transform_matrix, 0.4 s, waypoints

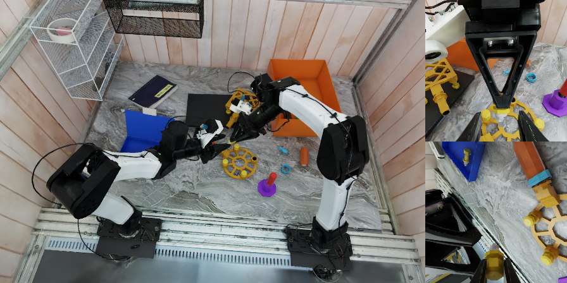R 279 -16 156, -31 64 -71, 28 -65 -71, 18. L 266 19 157, 42 -87 -24, -90 -43 -1, 35. Camera -186 33 894, 52 3 -85, 7 -100 1
right matrix: 0.908 0.284 -0.307 0.279 0.418 -0.646 0.639 -0.016 -0.017 -0.709 -0.705 0.156; gripper: 0.018
left matrix: 0.098 -0.902 0.421 0.266 -0.220 -0.432 -0.875 0.019 0.970 -0.007 -0.241 0.157; gripper: 0.035

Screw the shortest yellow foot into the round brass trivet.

right matrix: 0.777 0.562 -0.284 0.283 0.611 -0.563 0.557 -0.037 0.153 -0.606 -0.781 0.149; gripper: 0.012
left matrix: 0.561 -0.730 0.391 0.272 -0.208 -0.581 -0.787 0.039 0.801 0.360 -0.478 0.131; gripper: 0.041
